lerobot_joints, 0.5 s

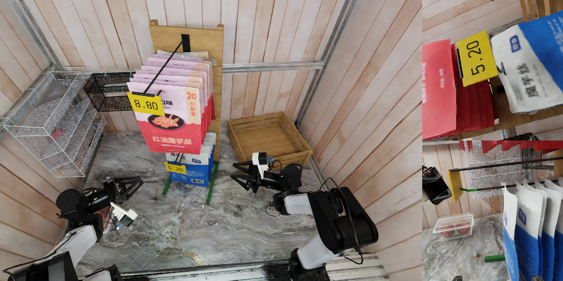R joints 6 91 25 79 -65 17, 304 -122 226, 32 94 9, 94 -31 -11, 50. L joints 17 70 21 61 81 99, 273 215 255, 43 -90 3, 34 13 -93, 50. Camera -94 -9 858, 66 -4 -75, -8 -100 -1
{"right_j1.pos": 6.0, "right_j2.pos": 90.8, "right_j3.pos": 24.9, "right_j4.pos": 78.6, "right_j5.pos": -65.0, "right_j6.pos": 17.3, "right_grip.pos": 54, "left_j1.pos": 17.4, "left_j2.pos": 70.2, "left_j3.pos": 21.4, "left_j4.pos": 61.1, "left_j5.pos": 81.1, "left_j6.pos": 98.9, "left_grip.pos": 54}

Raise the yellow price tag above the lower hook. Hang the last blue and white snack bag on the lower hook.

{"done": true}
